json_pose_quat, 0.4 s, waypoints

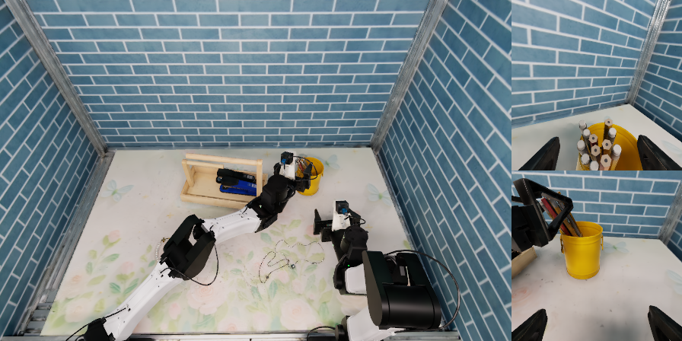R 362 -309 109, 98 5 -19, 6 -100 6, 93. L 520 -219 161, 87 -49 5, -49 -85 19, 71. Camera -123 -66 884, 65 -1 -76, -1 -100 0
{"right": {"position": [0.362, -0.309, 0.109], "rotation": [0.004, 0.770, 0.043, 0.636], "gripper": 0.093}, "left": {"position": [0.520, -0.219, 0.161], "rotation": [0.249, 0.680, -0.113, 0.680], "gripper": 0.071}}

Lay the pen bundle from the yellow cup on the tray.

{"left": {"position": [0.528, -0.226, 0.157], "rotation": [0.247, 0.684, -0.121, 0.675], "gripper": 0.072}}
